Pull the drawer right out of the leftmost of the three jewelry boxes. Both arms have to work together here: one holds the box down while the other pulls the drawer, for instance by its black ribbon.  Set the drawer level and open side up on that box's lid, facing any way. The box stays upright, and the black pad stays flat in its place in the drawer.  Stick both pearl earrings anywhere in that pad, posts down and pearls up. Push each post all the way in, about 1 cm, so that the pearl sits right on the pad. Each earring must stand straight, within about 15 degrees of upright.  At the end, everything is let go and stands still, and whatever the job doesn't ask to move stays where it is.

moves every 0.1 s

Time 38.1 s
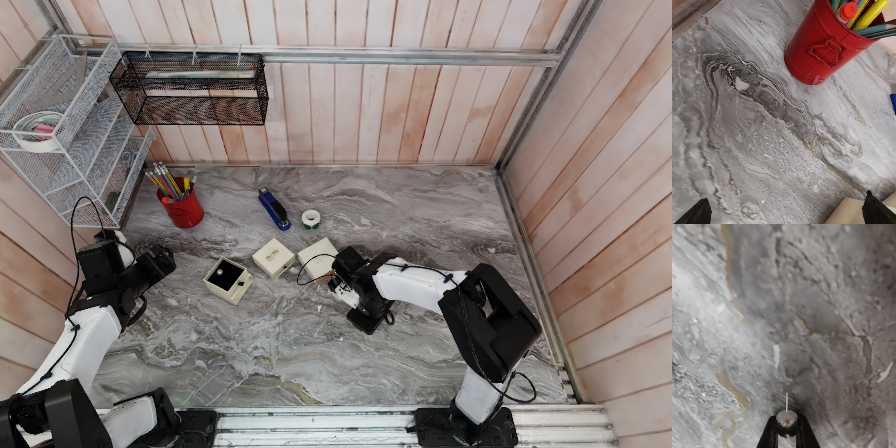C555 R522720330501600499563500577012 L399691359495567574583462541090

R500500500500500500504
hold
R500500500
R500488501504500503500
R499476501507501506500
R500477502505504505500
R500480504503507503500
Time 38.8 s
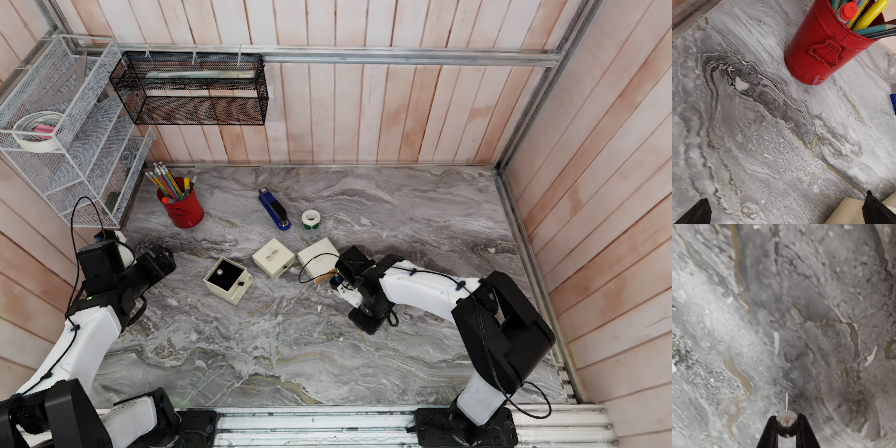C555 R522717330498600503565499576012 L399691359495567574583462541090

R502488510498517499500
R503490516495525497500
R500491526493533495500
R500493529491537494500
R499494530491537495500
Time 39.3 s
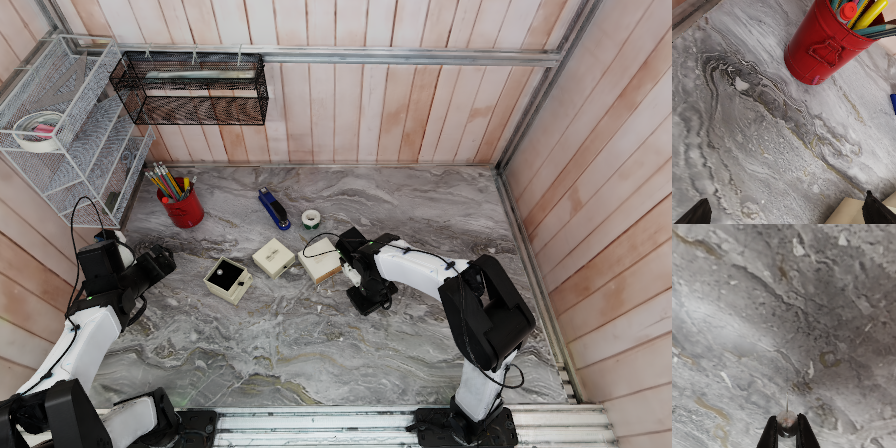C555 R523716340502600497587500549012 L399691359495567574583462541090

R499495528491535496500
R496501521495524498500
R494508516498514500500
R495509505499506501500
R495507503
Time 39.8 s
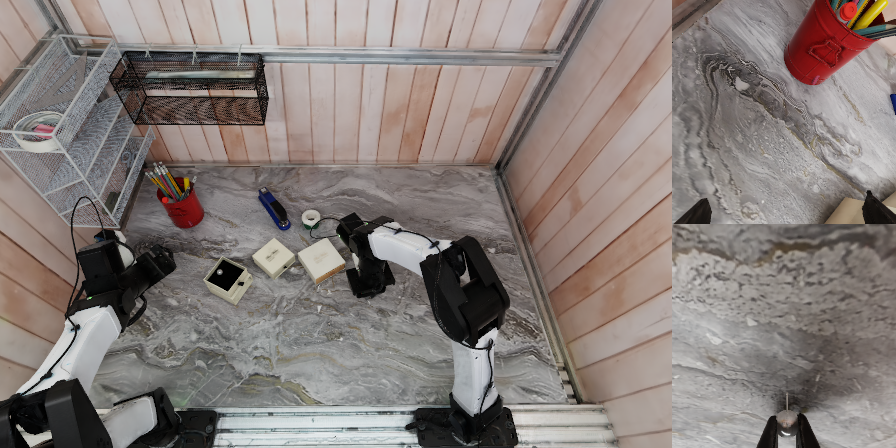C555 R523719348503600492597499526012 L399691359495567574583462541090

R495504503500500501500
R496504501
R497504500
R497502500
R497502501498500500514
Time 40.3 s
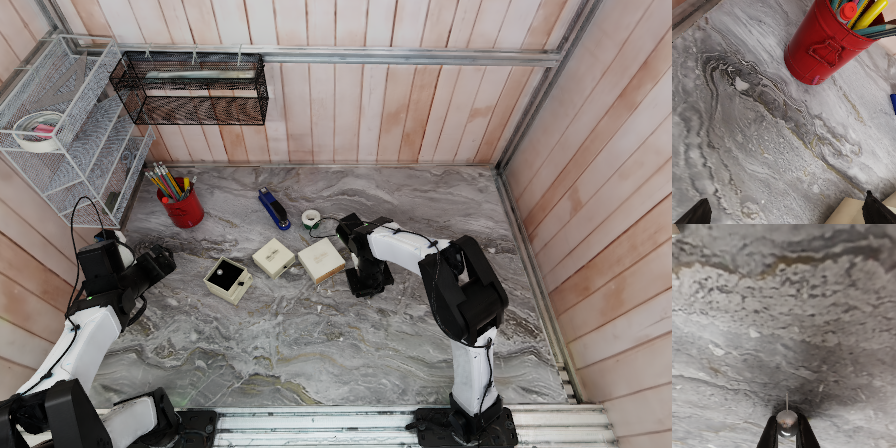C555 R523720348503600492597499525014 L399691359495567574583462541090

R497503502
R496502503499499500515
R496498505500499501506
R495494505501499502500
R495489505503499503500
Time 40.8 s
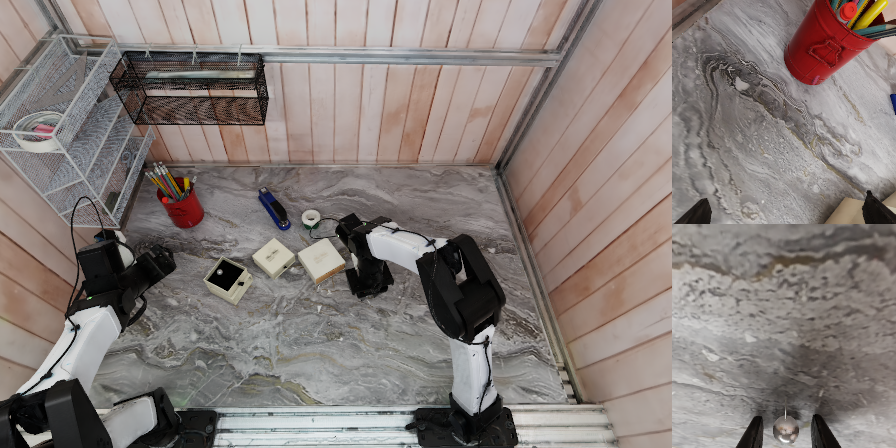C555 R523721348504600491597499525030 L399691359495567574583462541090

R495483506504499504500
R494477506506499505500
R495465508510500507500
R496454510513500509500
R514444514518505510500
R531440519521509511500
R547445519521513509500
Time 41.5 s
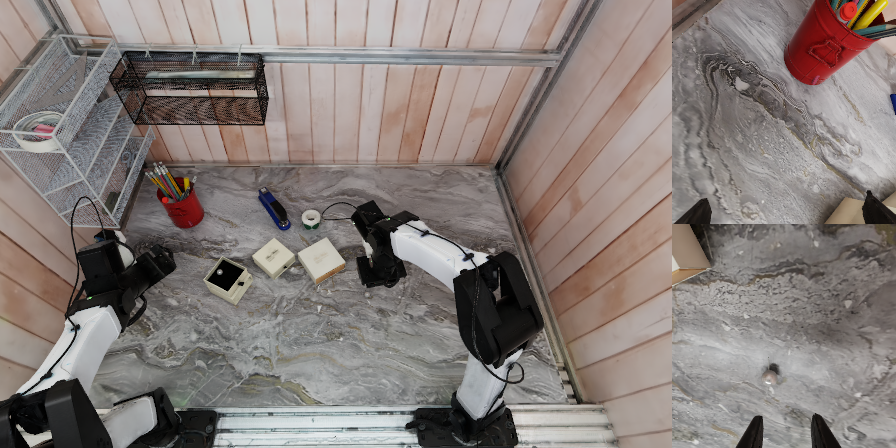C555 R529706352494600508598505518030 L399691359495567574583462541090

R551449519520513508500
R538466514514509505500
R527480509509505502500
R512490506505501501500
R503492503504498501500
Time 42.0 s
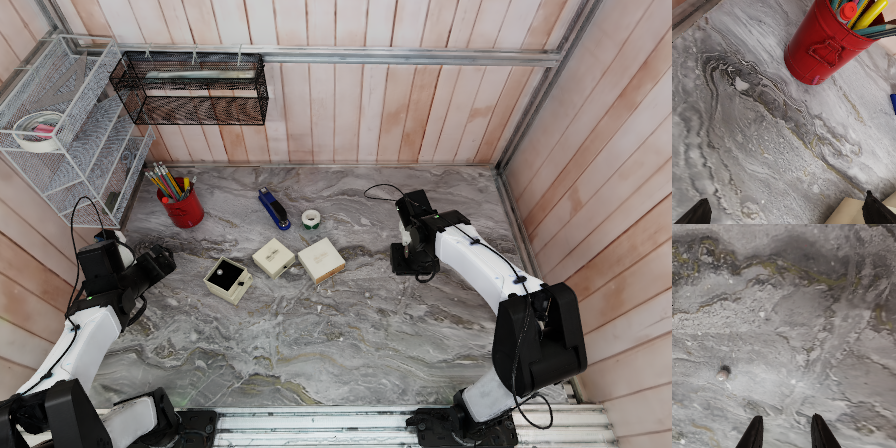C555 R543697356492598520600507504030 L399691359495567574583462541090

R499490503504498501500
R499490503505498501500
R499490503505498501500
R499490503504498501500
R499490504504498501500
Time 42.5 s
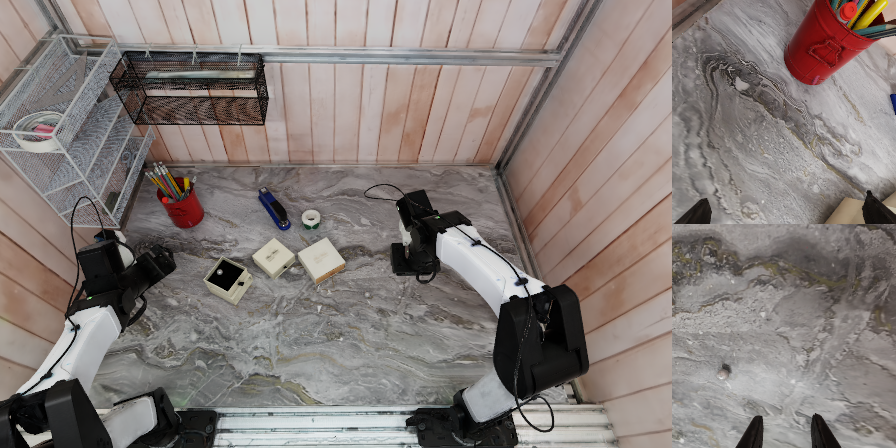C555 R543697355492597521600507505030 L399691359495567574583462541090

R499492503503499501500
R499494503
R499496503
R500498502
R500498502
R500498502
R499498502
R499498502
R499498502
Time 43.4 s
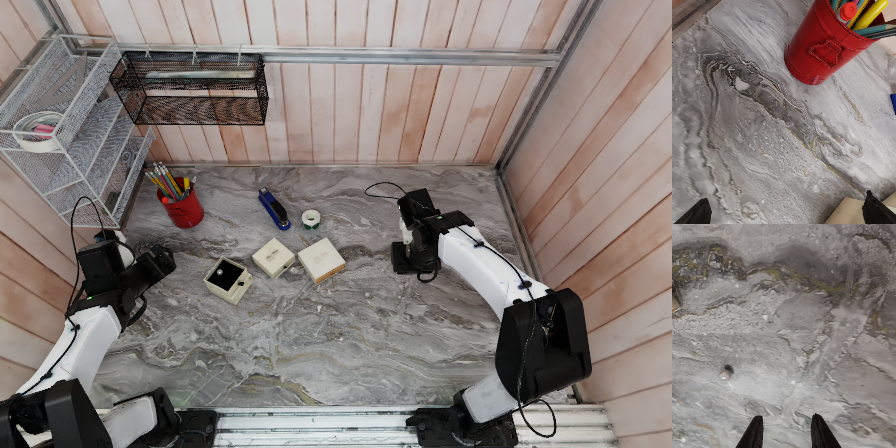C555 R543695356491597523599508506030 L399691359495567574583462541090

hold
hold
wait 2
R509495500503503500500 L505502496498496501494
R517489499506505501500 L509504492495493503494
R536483496509511501500 L524507488492491505489
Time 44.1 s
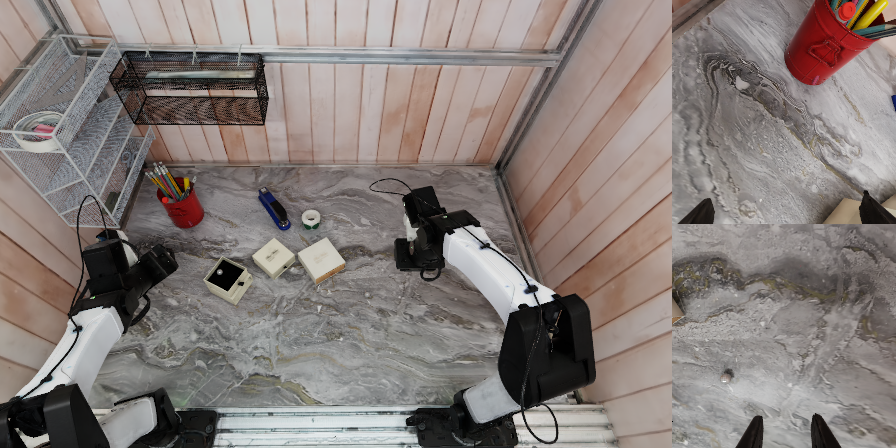C555 R545692357490595528600509503030 L401691358492568573583464543085

R549483491510515501500 L536512484489490506489
R558489487508517500500 L546515481488490507489
R559494487506517499500 L548515479488490507489
R545502489503513498540 L550511480489490507489
R531509491500508498540 L551508483490490507489
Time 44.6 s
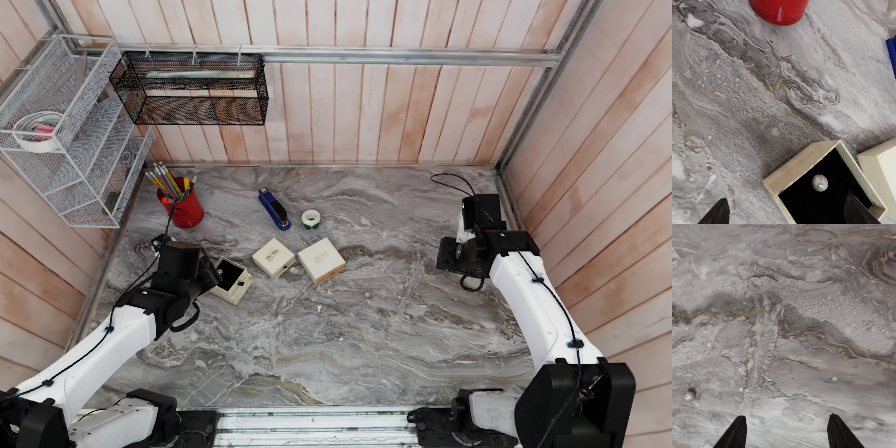C555 R567684354498591541598511481049 L424695353489575565586474544068

R514512494498503499540 L554506485490490508489
R506512495497501499523 L555506485490491508489
R502510497498500499513 L555506487493492509489
R500509497 L555505488495493509489
R500509497 L555506489501495510489
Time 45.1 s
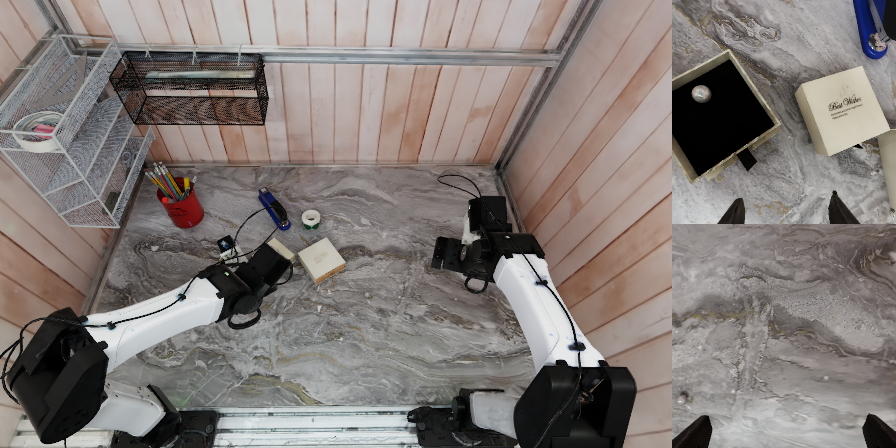C555 R570684354499591541597511479091 L458697349484580558588485544049

R500510496 L557505492505497511489
R501509497 L556507492509500513489
R501506498 L556507493512501514489
R501502500 L555507492515503515491
L555507492516504516494
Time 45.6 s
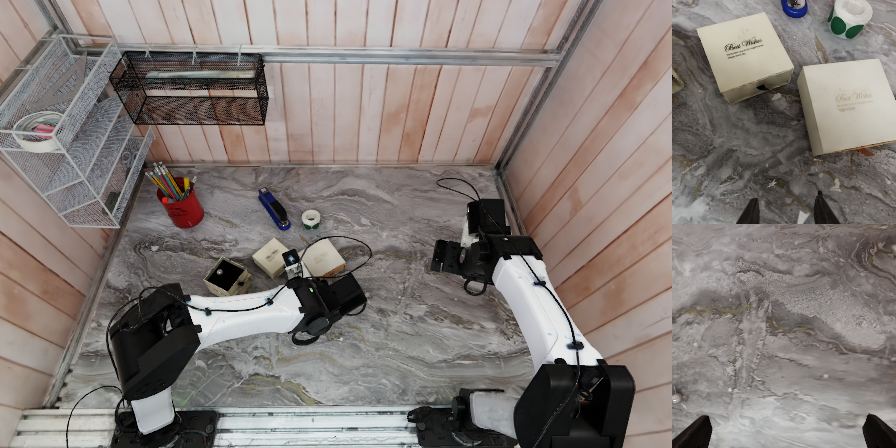C555 R570686353499592540597510479091 L488701345482572567593489536033

L554507492516505517500
R501502499 L553507492515506518500
L549507493515506518500
L546508493514506518500
L541509495513505517500
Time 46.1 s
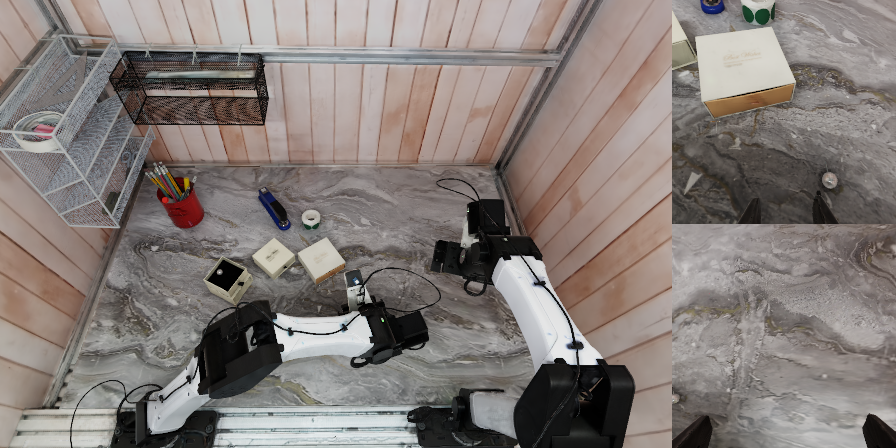C555 R570687353500592540597509479091 L517706341484558580597493524032

L538510495512505515500
L523511497509504512500
L510512499506503510500
L495514504503501510500
L492515509503500509500
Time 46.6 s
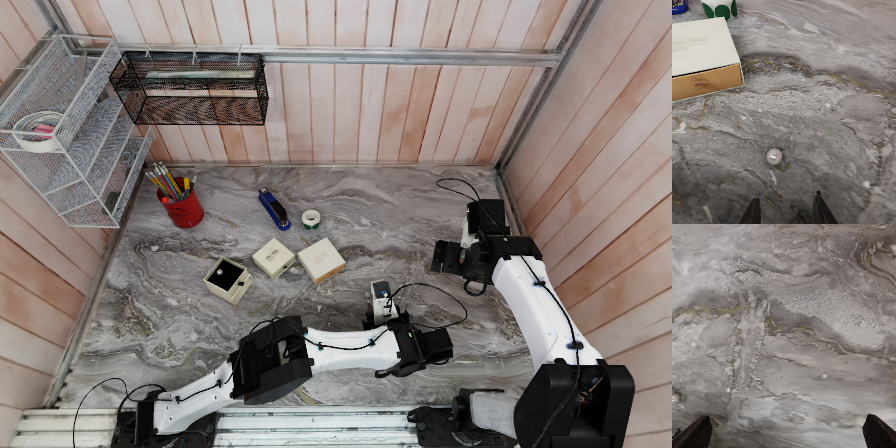C555 R570687353500592540597509479091 L528710340486552584598494519032

L491513508503500508500
L490511507503500508500
L489509504502500509500
L489509501502500510500
L488509500502500510500
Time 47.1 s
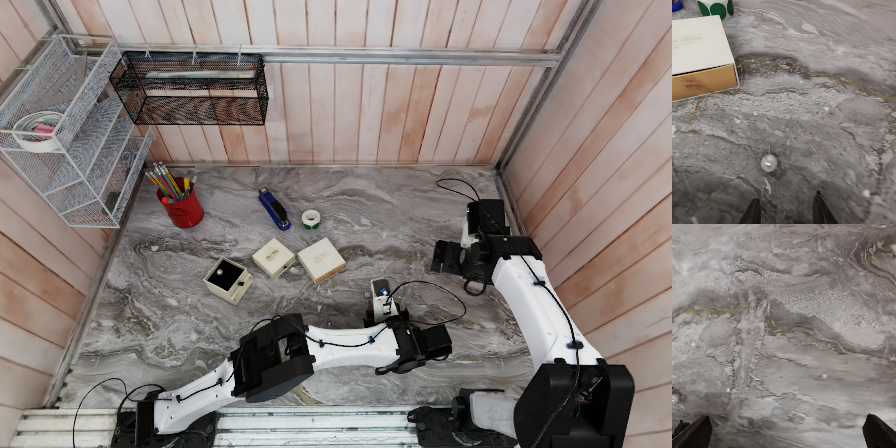C555 R570687353500592540597509479091 L528711341487551585598493520032

L489508500502500510500
L489508500501500509500
L491506500501500507500
L494502500500500504500
L497500500
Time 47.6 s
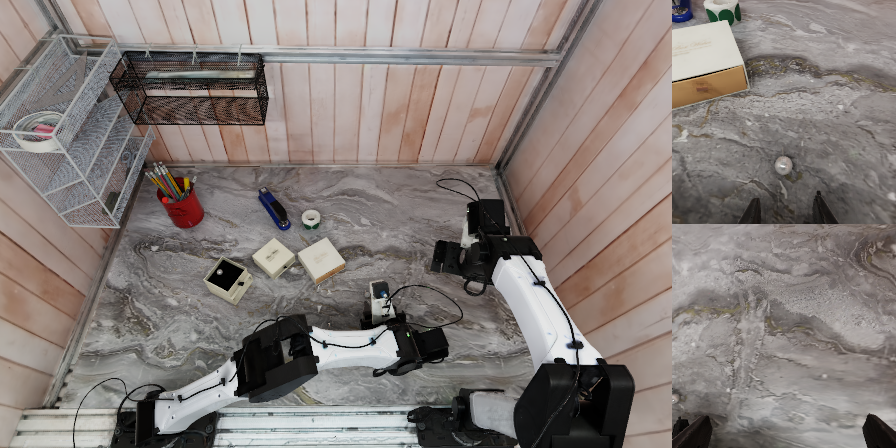C555 R570687353500592540597509479091 L526713342483549586598501519032

hold
hold
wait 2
L500503504
L500507509
L499511514500498499500
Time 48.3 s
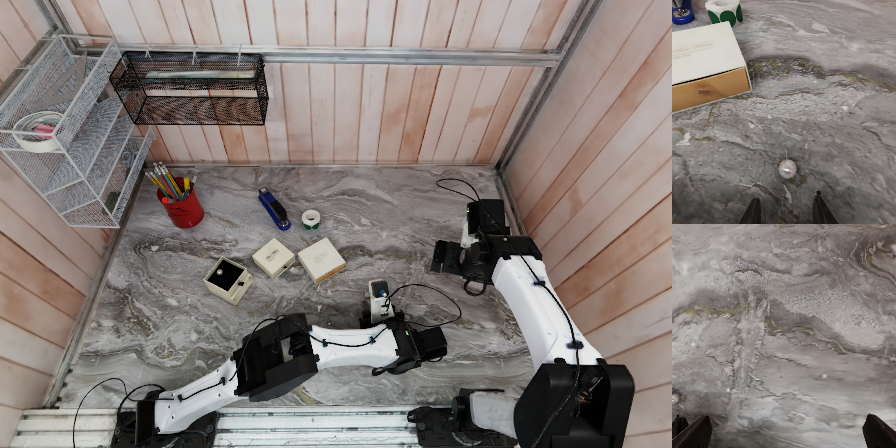C555 R570687353500592540597509479091 L525714343482549585598502520032

L499513516
L499514517500497499500
L501512516
L503507512500498498500
L505503509
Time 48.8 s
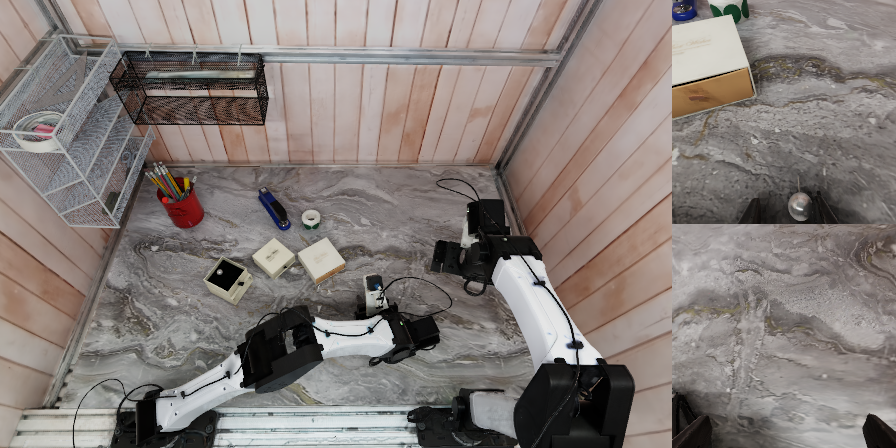C555 R570687353500592540597509479091 L522719349477548585597504524032

L505503505
L504503502
L505503501
L505503501
L505503500499500498494
L505503500499500498494
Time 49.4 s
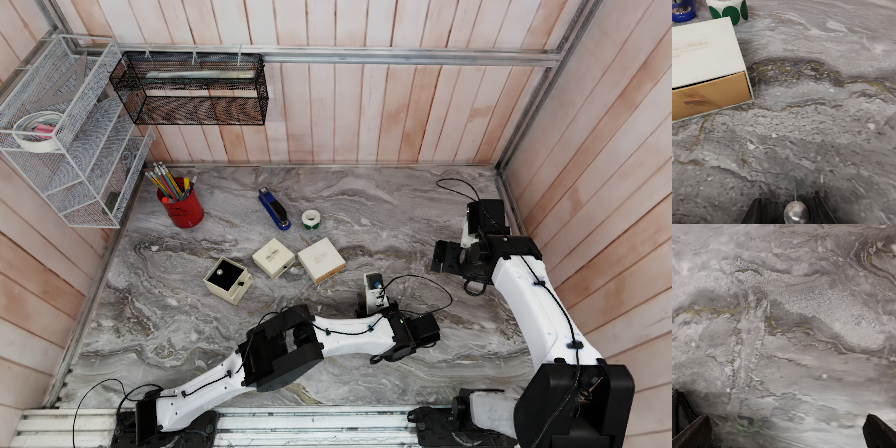C555 R570687353500592540597509479091 L523719350477548585597503524029

L504503500499500498489
L502503499498500499489
L501503499498500499489
L500503499498500500490
L499503499499500500491
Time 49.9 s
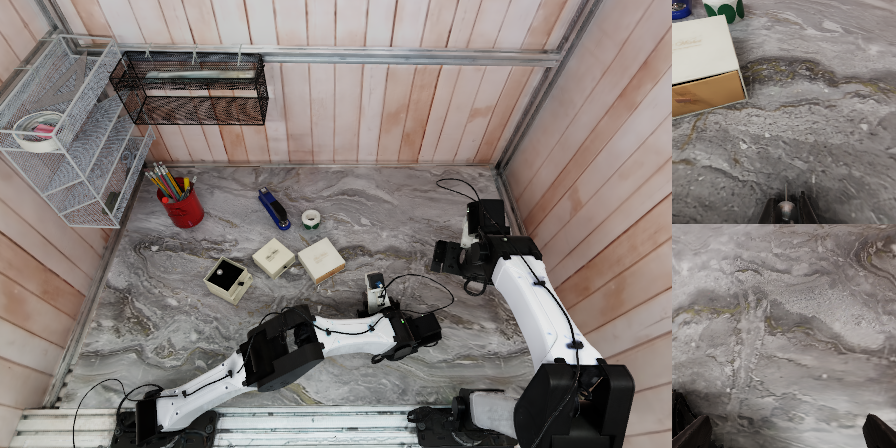C555 R570687353500592540597509479091 L524719350478548585597502524013

L499503499499500500493
L499503499499500500495
L499503499499500500495
L499502499499500500495
L499502499499500500504
L499503499
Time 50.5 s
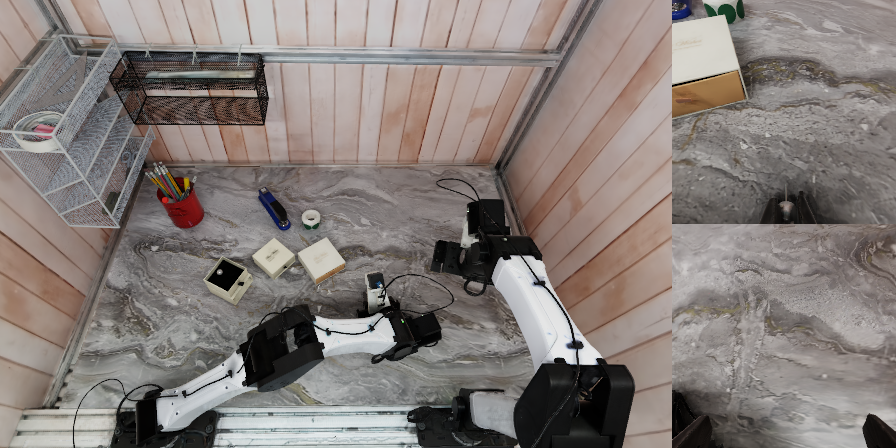C555 R570687353500592540597509479091 L524719350478548585597502524012

L501491499499500498500
L502480499500500495500
L501463499499501491500
L500446499499503488500
L493435499496505486500
L489426502495507483500
